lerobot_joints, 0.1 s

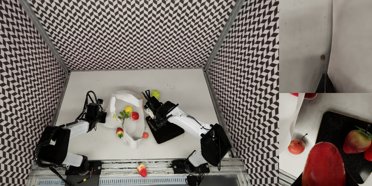R joints 39 86 62 -57 -1 0, 224 -119 107, 10 9 -99, 63 -78 -1, 51. L joints -13 86 30 6 -2 -1, 331 233 30, 61 -12 -78, -20 -98 0, 2. Camera -111 -29 978, 54 1 -84, -1 -100 -2
{"right_j1.pos": 38.9, "right_j2.pos": 86.4, "right_j3.pos": 62.5, "right_j4.pos": -57.0, "right_j5.pos": -1.0, "right_j6.pos": -0.5, "right_grip.pos": 55, "left_j1.pos": -13.0, "left_j2.pos": 86.2, "left_j3.pos": 29.5, "left_j4.pos": 5.9, "left_j5.pos": -1.6, "left_j6.pos": -1.0, "left_grip.pos": 2}

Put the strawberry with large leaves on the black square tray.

{"right_j1.pos": 37.1, "right_j2.pos": 87.5, "right_j3.pos": 64.7, "right_j4.pos": -55.8, "right_j5.pos": -1.2, "right_j6.pos": 14.9, "right_grip.pos": 12, "left_j1.pos": -13.0, "left_j2.pos": 86.2, "left_j3.pos": 29.5, "left_j4.pos": 5.9, "left_j5.pos": -1.6, "left_j6.pos": -1.0, "left_grip.pos": 0}
